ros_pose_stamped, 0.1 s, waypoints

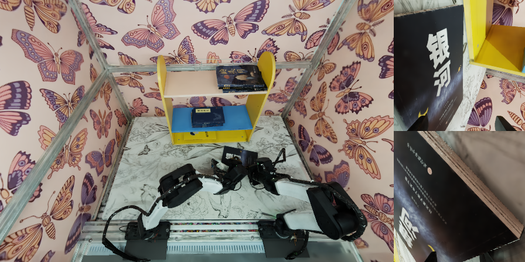R 289 -211 24, 63 22 -74, -70 -25 -67, 35. L 316 -135 74, 84 -35 -42, 40 -12 91, 59. Camera -126 66 883, 64 1 -77, -1 -100 -2
right_pose: {position: {x: 0.2891, y: -0.2111, z: 0.0235}, orientation: {x: -0.762, y: 0.541, z: -0.207, w: 0.291}}
right_gripper: {position: 0.0351}
left_pose: {position: {x: 0.3156, y: -0.1354, z: 0.0742}, orientation: {x: 0.690, y: 0.481, z: 0.292, w: 0.455}}
left_gripper: {position: 0.0591}

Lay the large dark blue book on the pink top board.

right_pose: {position: {x: 0.2955, y: -0.2078, z: 0.0277}, orientation: {x: -0.764, y: 0.528, z: -0.216, w: 0.302}}
left_pose: {position: {x: 0.3189, y: -0.1382, z: 0.0709}, orientation: {x: 0.684, y: 0.490, z: 0.298, w: 0.451}}
left_gripper: {position: 0.0600}
